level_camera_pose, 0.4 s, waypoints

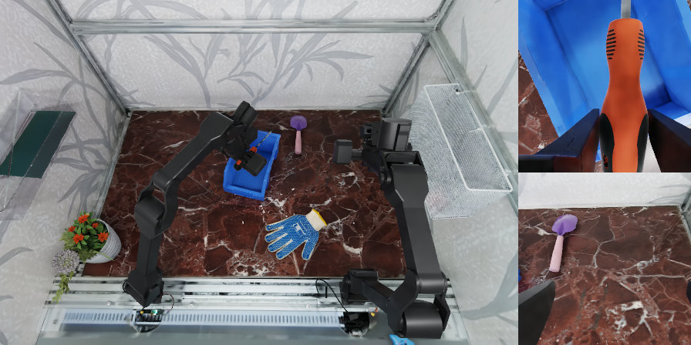R 279 616 430, 3 64 77, 100 0 -4, 86. L -63 746 471, 15 96 22, 77 2 -63, 26. Camera 908, -1 87 49, 100 1 0
R570654358503564577600500496086 L484686368515596522577502437026

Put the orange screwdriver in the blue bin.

R570654358503563577600500496086 L484700369508599513577502437000
